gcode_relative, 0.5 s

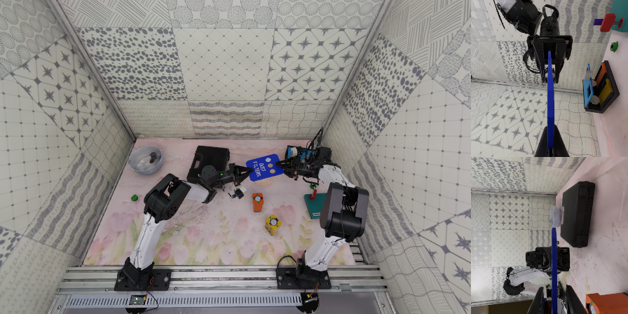R 400 -239 192, 33 93 -17, 0 -18 -98, 23. L 389 -117 168, 17 -97 19, 2 -19 -98, 3. Camera -106 -40 878, 63 -1 -78, -1 -100 1

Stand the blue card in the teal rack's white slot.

T1 G91 G1 X-0.2 Y0.0 Z-0.1 A0.0 B-0.2 C0.0 S12.8
T2 G91 G1 X0.0 Y0.0 Z0.0 A0.0 B0.0 C0.0 S0.0
